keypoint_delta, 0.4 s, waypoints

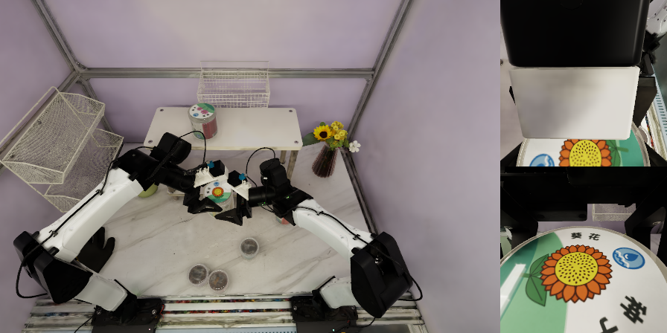R -80 623 375, -97 26 -1, -1 1 100, 91. L -83 588 374, 76 65 1, 2 -1 -100, 83. Camera 885, 1 77 64, 100 -1 0

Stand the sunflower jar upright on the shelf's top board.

R500501500500500494500503503 L500500500500500505500500496
